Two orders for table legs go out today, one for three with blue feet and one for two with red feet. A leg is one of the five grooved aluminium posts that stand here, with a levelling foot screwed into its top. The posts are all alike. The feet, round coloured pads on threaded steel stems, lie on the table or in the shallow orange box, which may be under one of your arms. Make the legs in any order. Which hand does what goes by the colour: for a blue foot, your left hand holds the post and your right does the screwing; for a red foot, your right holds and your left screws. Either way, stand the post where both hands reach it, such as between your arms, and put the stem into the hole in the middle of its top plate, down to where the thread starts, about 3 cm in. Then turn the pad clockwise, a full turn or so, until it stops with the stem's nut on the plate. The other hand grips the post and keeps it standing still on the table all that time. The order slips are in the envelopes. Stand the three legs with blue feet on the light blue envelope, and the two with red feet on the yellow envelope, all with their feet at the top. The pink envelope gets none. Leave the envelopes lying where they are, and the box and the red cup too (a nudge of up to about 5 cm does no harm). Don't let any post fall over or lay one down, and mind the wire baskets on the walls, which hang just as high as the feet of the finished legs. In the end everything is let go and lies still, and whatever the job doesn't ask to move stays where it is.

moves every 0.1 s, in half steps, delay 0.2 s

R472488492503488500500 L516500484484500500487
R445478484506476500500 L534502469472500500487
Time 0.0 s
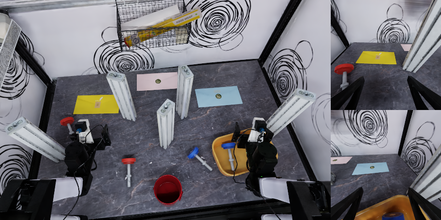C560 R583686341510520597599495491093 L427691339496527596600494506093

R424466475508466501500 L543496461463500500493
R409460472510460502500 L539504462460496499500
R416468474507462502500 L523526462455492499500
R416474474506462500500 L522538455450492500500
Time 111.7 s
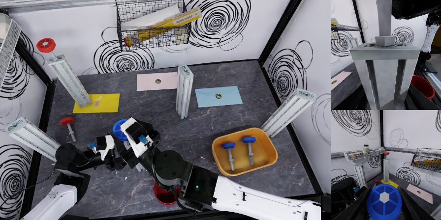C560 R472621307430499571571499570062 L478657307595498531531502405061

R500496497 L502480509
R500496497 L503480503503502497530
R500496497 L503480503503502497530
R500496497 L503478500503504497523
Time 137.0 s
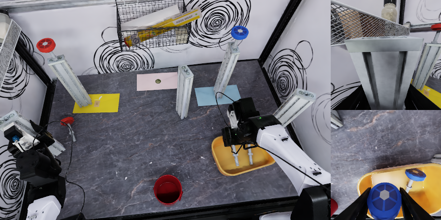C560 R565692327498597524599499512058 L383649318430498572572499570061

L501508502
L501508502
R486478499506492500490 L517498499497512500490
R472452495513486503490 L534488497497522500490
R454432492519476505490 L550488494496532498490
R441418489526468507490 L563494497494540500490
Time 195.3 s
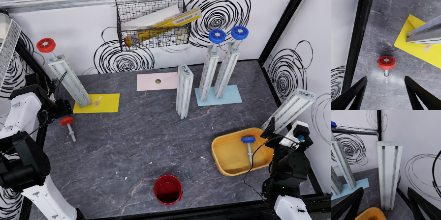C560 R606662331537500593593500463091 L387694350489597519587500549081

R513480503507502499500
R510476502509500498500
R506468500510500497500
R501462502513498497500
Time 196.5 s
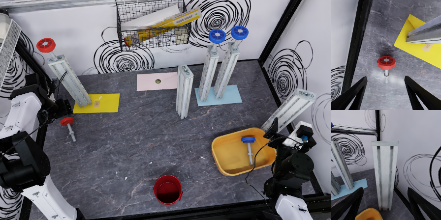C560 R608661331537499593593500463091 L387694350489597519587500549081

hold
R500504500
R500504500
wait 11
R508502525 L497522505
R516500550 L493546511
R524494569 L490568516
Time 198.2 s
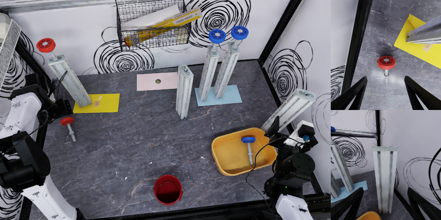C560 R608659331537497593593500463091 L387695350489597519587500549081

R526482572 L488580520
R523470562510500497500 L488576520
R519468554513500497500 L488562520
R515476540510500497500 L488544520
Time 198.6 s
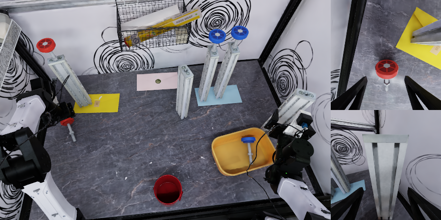C560 R612662341538503593593499462091 L386704351489598518587501549081

R513482531509500498500 L490534519
R508484519506500498500 L493524514
R503486510506498498500 L495518507
R501490504 L497514503
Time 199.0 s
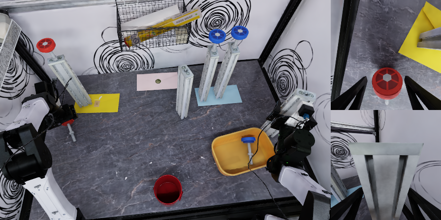C560 R614660348538500592592500462091 L385710353489598519587500550081

R503494503 L498512501
R503494503 L500512500
R500496503 L499512498
R500496503502500499460 L499510498498502501460
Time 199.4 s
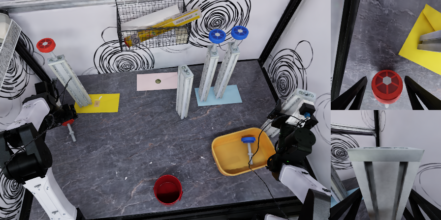C560 R615659349538499593593500462091 L384711354488597520587500550081

R500496503502500499460 L499508498498502501460
R500496503502500499466 L500504500500502500478
R498496501500500500478 L499502498498502501482
R498496501500500500479 L499504498498502501482
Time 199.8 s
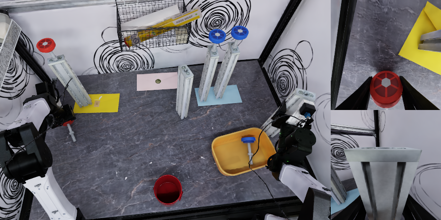C560 R615659349538498593593500462061 L384712354489597520587500549058

R498498501500500500479 L499504498498500501482
hold
hold
R502478499 L499478498
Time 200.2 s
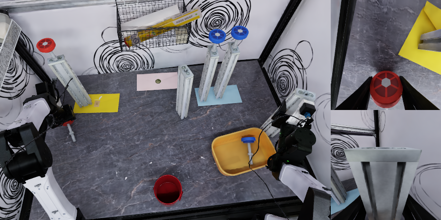C560 R615659349538498593593500462061 L384712354489597520587500549058

R502460499 L499452498
R500446497 L500424497
R498430494 L498396501
R498430494510500497490 L498396507
R499430496516500494490 L500410503
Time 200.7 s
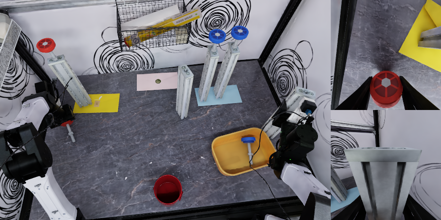C560 R615659349538504593593500462061 L385709353490598517587501549058

R497428497520500493490 L503426497
R497428497522500492490 L503430497
R497428497522500492490 L501424504508500504490
R499426496523500494490 L498420510511500504490
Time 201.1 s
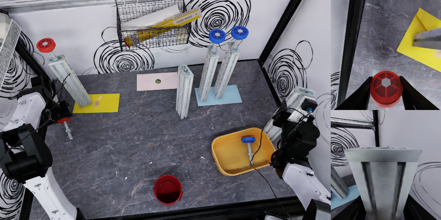C560 R615659349538509592593499462061 L385704352490598515587501549058

R500428497523500494490 L499426508511500504490
R500430500525500492490 L499430508511500504490
R498432501525500492490 L499436508511500504490
R500440503522500492490 L499436508511500504490
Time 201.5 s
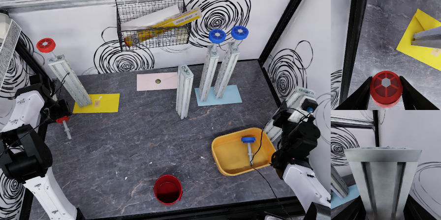C560 R615659348538509592593499462061 L385701352490599514587501549058

R501448502519500495490 L498436510514500504490
R500460500516500494490 L499438511514500504490
R500474500510500497490 L499442511514500504490
R500486500506500498490 L498452510511500504490
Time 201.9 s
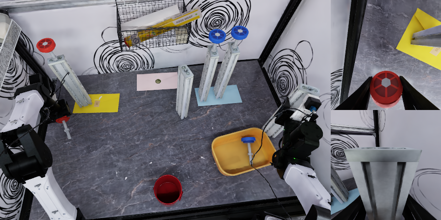C560 R615653349538502593593500462061 L385700352490599514587502549058

L500474506507500502490
hold
R500504500 L503512497
R500504500 L503514497
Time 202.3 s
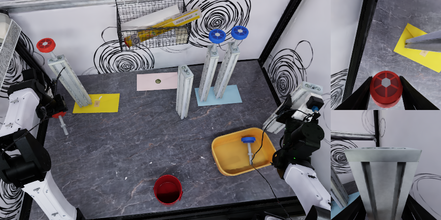C560 R615650349538498593593500462061 L384692354488597521587501549058

R500504500 L503514497
R500504500 L503512497
R500504500 L503512497
R500504500 L503512497
R500504500 L503512497
R500504500 L500508500
R500504500 L500506503
R500504500 L500504503
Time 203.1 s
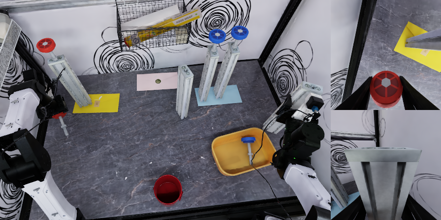C560 R615650349538498593593500462061 L384693353488597520587501549058

R500504500 L500504503
R500504500 L500504503
R500504500 L498504501
R500504500 L498504501
R500504500 L498504501
R500504500 L500504500
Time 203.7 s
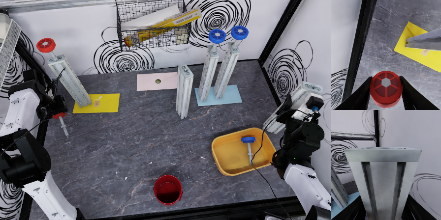C560 R615650349538498593593500462061 L384693353488597520587501549058

R500504500 L501504502
R500504500
R500504500
R500504500
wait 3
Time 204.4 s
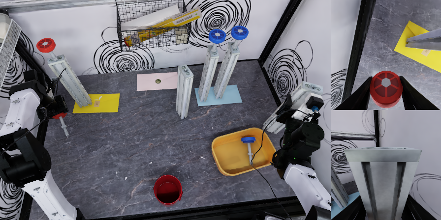C560 R615650349538498593593500462061 L384694353488597519587501549058

R478496514500486500490 L516476494504502502490
R455488527500474500490 L534452487509504505490
R441486536500464500490 L553436476515508508490
R434486543500460500490 L569416471522510510490
R429494544500460500490 L570400475530510514490
R446508535497470500490 L542418488526504512490
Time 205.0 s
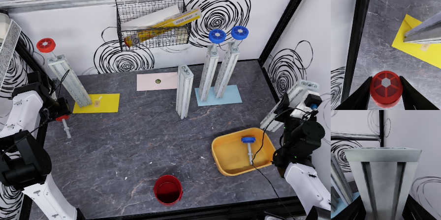C560 R611648351529498596596500471061 L390693350489597520589501546058

R446514529496470501490 L539430488526502512490
R444512526496468501490 L544442484525502511490
R437504527498466501490 L559442471526504512490
R444502524498470501490 L550438482525504511490
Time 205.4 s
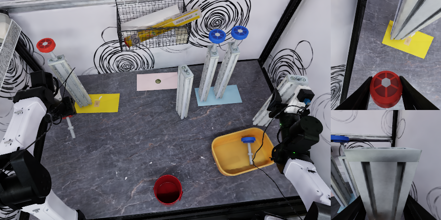C560 R604648355515498599599500485061 L398683348487594530591500541058

R439504517498470501490 L548428489530504511490
R437506512498468501490 L545430488530502511490
R428508511498466501490 L554434478530504511490
R440506509498470501490 L547440484526502509490
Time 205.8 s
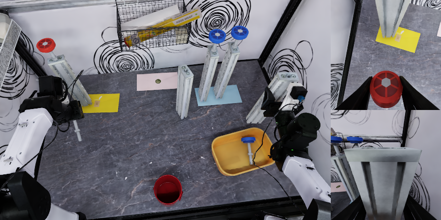C560 R595647357500498600600500500061 L409677343485591539593500536058

R436506504498470501490 L545438485528502508490
R432504500498470501490 L545436485529500510490
R424504496498466501490 L557434478531502508490
R435504494498472501490 L545440485528502508490
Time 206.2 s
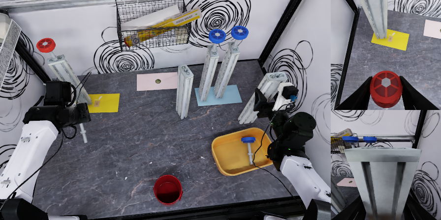C560 R587648358487498599599500513061 L417671340485587547595500531058

R434502490498470501490 L542438488529500507490
R432502484498470501490 L544438487529500507490
R424502481498466501490 L554436481532500507490
R435502482498472501490 L544440484529500504490
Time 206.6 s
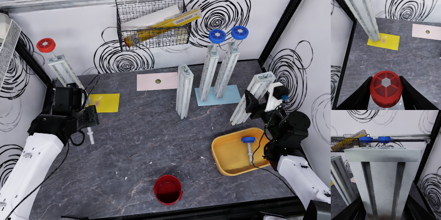C560 R577648357472498596596499528061 L428664336485581557597500525058

R434502474498470501490 L540438485531498503490
R433502470498470501490 L542436488531498503490
R425502464498468501490 L552434485532498504490
R436506467498472501490 L542440488528498502490
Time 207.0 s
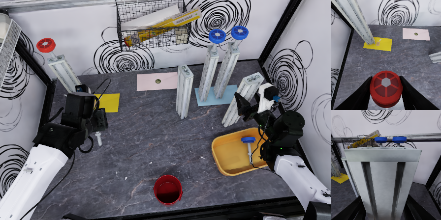C560 R567647354458498591591499542061 L439658333487575565598501520058

R436512465497470503490 L537436488531496503490
R438518461494470502490 L538430486533496501490
R430520454494468502490 L551420483537498500490
R441520458494474502490 L538426489534496497490
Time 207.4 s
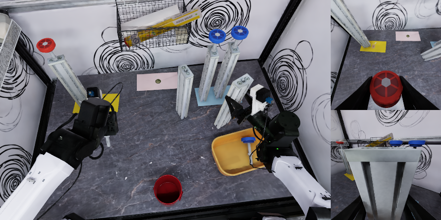C560 R557645351445497584584498555061 L449653330488570571599502514058

R443520454494472502490 L535420492535494494490
R446522448493470501490 L539412491537494495490
R444522443493468501490 L552402488539496493490
R453522450493474501490 L539414491535496492490
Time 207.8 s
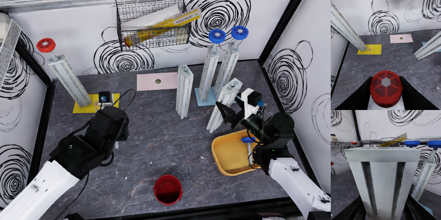C560 R548645345434496575575498566061 L459649327490564576600504509058

R455526444493472501490 L535418492535492492490
R460532437490470501490 L539422491533494493490
R458534428490466501490 L557416486535496494490
R465530440490472501490 L542426494530494493490
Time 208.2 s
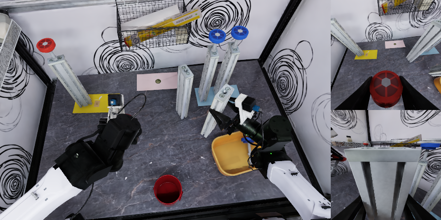C560 R541645338424495565565496576061 L468641323494555583600503505058

R466530435490472501490 L539426493529492491490
R471532428489470499490 L539426491531492490490
R472536417489468499490 L552418485534496490490
R476538434486474499490 L539428488529496491490
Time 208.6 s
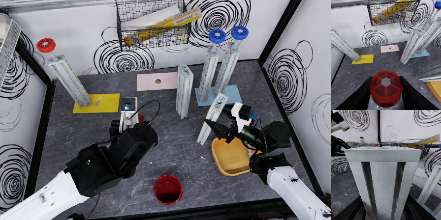C560 R537645331417495555555496583061 L477636321498548587600504501058

R477544438483474499490 L538428489528494490490
R481548443483476499490 L542424488528492490490
R481554437482474497490 L556418482531494490490
R485550448482478497490 L542430485527494488490
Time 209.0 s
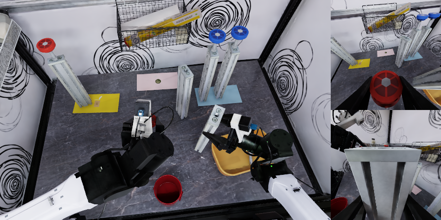C560 R533644319409494542542493590061 L488629318501540592600504497058

R486556462480484498490 L535430486527494488490
R491564476480490498490 L538426483528494490490
R492574481480492498490 L553416479529496491490
R494570487479494497490 L543428482524496491490
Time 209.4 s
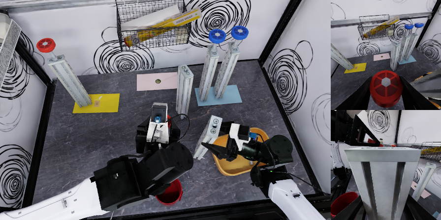C560 R531646312405494532532491594061 L498624315505532595600503494058

R495568494477496498490 L538430483524494491490
R497566500477500498490 L537430482524494491490
R497570503477500498490 L552422475526496491490
R498566501477500498490 L539434481521496490490
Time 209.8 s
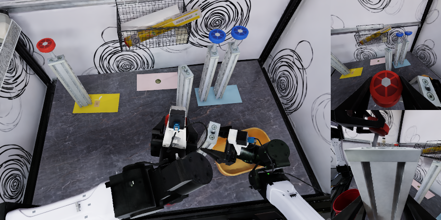C560 R530650310405494529530491595061 L508618312508525597600502491058

R497558500477500498490 L538432483521494490490
R499548498477500498490 L541430487521492490490
R497546500477500498490 L545428485522492489490
R497548500476502497490 L552432490522492489490
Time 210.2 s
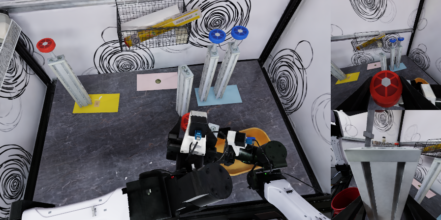C560 R530653310404494529529491595061 L519612308511515598599503489058

R497548500476502497490 L550434500521490490490
R498546501476502497490 L529440504517488489490
R501536504480502498490 L514446514511486488490
R501522507486504499490 L504454523509484489490
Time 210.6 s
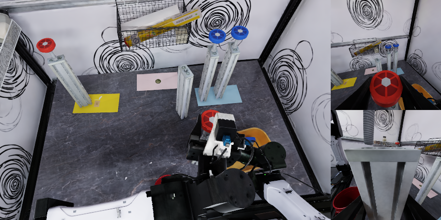C560 R530655309404495528528493596061 L530607308510507599599504490058

R501508504494502500490 L497458521508486488490
L490472513505490491490
R499496498 L484478509504492492490
R500496497 L484474506504494492490
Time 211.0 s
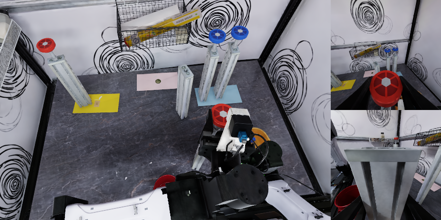C560 R530659310405498530530500595061 L534604309506503600600502494058

R500496497 L485474504504496492490
R500496497 L485476504504496492490
R500500497 L486494509502488493490
R500504497 L488508510500484494490
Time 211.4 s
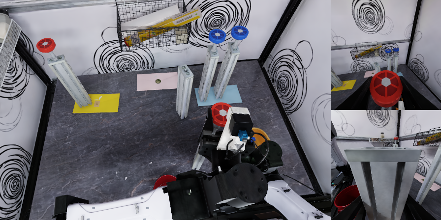C560 R530659310405498530530500595061 L534603310505502600600502495058

R500506497 L492522512500482497490
R499506498 L499524508499486498490
R499506498 L501526504500488500490
R500508497 L501524502500488500490
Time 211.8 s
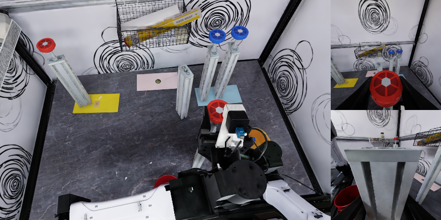C560 R530659310405498530530500595061 L532603311498501600600499502058

R500510497 L500522500500488497490
R500512497 L502528499498488501490
R500512497 L504528499498492504490
R500512497 L504526499500494503490
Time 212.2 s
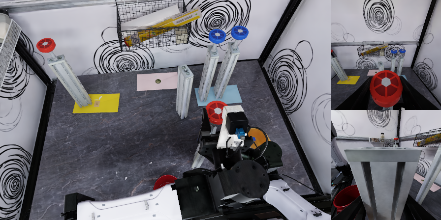C560 R530659310405497530530499595061 L531605312492501600600498508058

R500512497 L503522497498494501490
R500512497 L503520497
R500512497 L506522498
R500512497 L509518498
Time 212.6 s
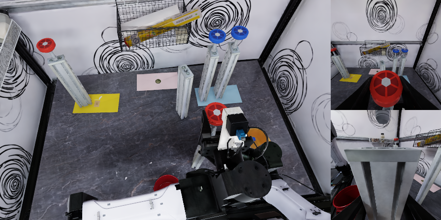C560 R530659310405497530530499595061 L531607312487501599599497514058

R500512497 L506512498
R500512500 L506508498
R500512500 L506508498
R500512500494502500490 L506508498
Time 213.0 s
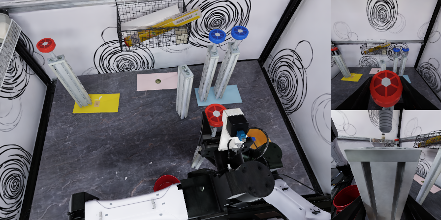C560 R530659310404496529529498596061 L531609312485501599599498515058

R500512500494502500490 L504508499
R501512502493502498490 L504506499
R500512503493502498490 L502502499
R500512503493500498490
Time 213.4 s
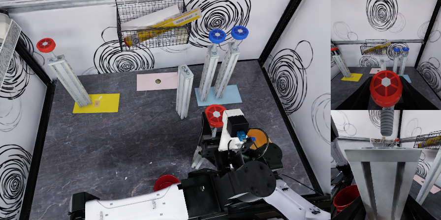C560 R530659310404496529529497596061 L531609312485502599599499515058

R500512503493500498490
R500512503493500498490
R500512503493500498490
R500510503493500498490 L502500499
R500510503493500498490 L503500495
R500510503493500498490 L503500495
R501510502493500498490 L503500495
R500510500 L502500496
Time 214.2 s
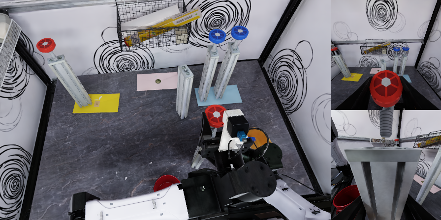C560 R530659310404496529529497596061 L531610312485502599599499515058

R500512500 L503500495
R500510500 L502502496
R499510498 L502506496
R499510498 L500508500
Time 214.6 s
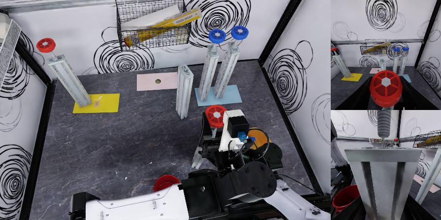C560 R530659310405496530530498595061 L532610312486502599599499514058

R499510498 L498510501
R499510498 L498514501
R499510498 L498516501
R499510498 L498520501
R499510498 L498522501
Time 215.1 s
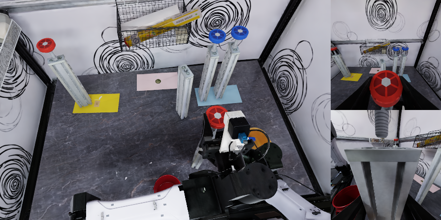C560 R530659310405496530530498595061 L532610312486502599599499514058

R499510498 L497524500
R499510498 L496524501
R499510498 L496526501
R499510498 L494526500
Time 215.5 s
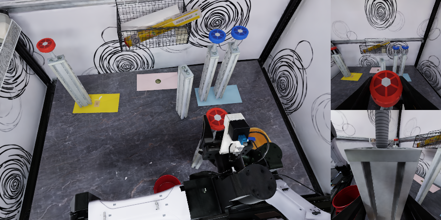C560 R530659310405496530530498595061 L532613312486502599599500514058

R499510498 L493520501
R500510500 L494518500
R500510500 L492514499
R500510500 L492514499
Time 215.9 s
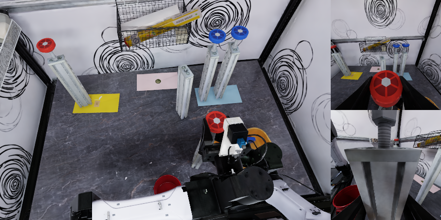C560 R530659310405496530530497595061 L533617312485502599599501515058

R500510500 L492514499
R500510500 L492514499
R500510500 L494514500
R500510500 L494512500
